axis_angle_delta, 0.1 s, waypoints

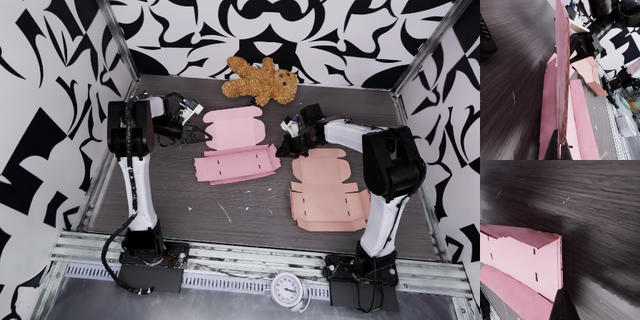R 368 -63 33, 3 62 -79, 22 -77 -60, 1. L 387 190 80, -2 -97 -26, -67 -18 72, 1. Camera -120 46 840, 49 3 -87, 8 -100 1

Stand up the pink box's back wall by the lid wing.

right position: -0.1 0.1 0.0; rotation: 0.10 0.45 -0.89 0.4; gripper: 0.0
left position: 0.1 0.2 -0.5; rotation: -0.35 0.90 0.26 3.7; gripper: 0.0
